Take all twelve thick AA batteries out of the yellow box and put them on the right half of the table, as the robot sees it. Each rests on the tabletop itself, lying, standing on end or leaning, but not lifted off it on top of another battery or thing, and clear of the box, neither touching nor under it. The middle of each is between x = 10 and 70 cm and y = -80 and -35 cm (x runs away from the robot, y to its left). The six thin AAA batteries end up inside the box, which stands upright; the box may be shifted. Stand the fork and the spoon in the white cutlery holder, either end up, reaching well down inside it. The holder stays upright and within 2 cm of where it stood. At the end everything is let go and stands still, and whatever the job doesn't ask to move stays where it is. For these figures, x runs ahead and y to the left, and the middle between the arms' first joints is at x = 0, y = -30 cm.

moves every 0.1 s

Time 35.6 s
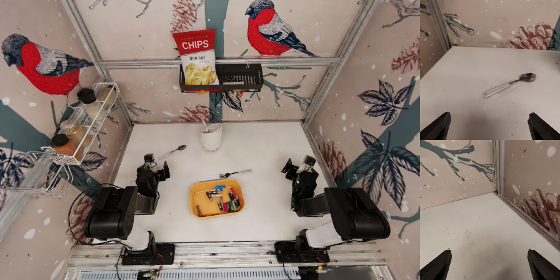C551 R606689364537519591592504462087 L431698364487534593599499514087

L500503505498499494460
L500507510495497488460
L499514521489493473473
L499518530484488459495
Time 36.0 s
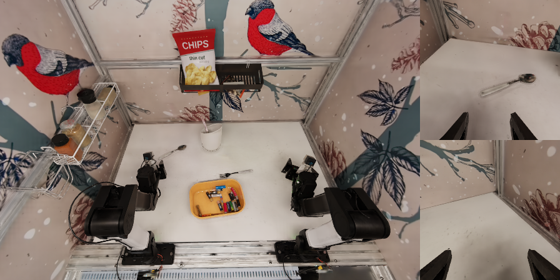C551 R606689364537519591592504462087 L432699367489540591597487518045

L498523532479482449500
L497530526474477443500
L498533517470472441500
L498534510467468441500
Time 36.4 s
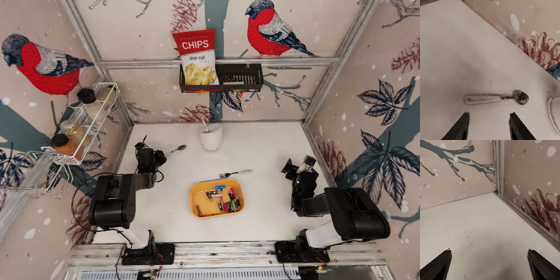C551 R606689364537519591592504462087 L434700378495557582578451538044

L499528504465464443500
L499524499464462446500
L499519493462459449500
L500516488461457452500
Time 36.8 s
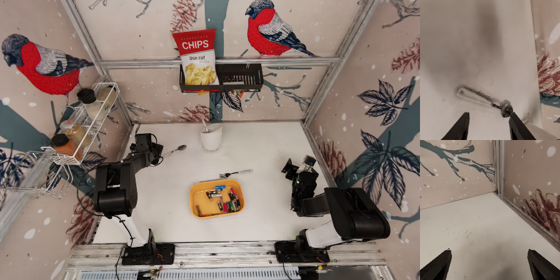C551 R606689364537519591592504462087 L435697388508579560522440577044

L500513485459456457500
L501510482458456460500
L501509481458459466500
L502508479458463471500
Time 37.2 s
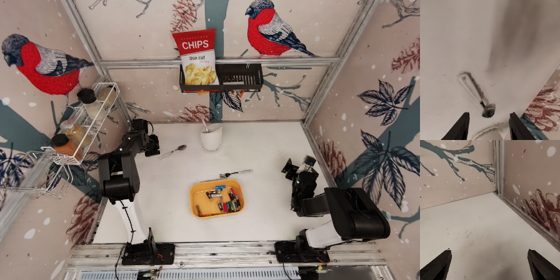C551 R606689364537519591592504462087 L434694395520590538471468590044

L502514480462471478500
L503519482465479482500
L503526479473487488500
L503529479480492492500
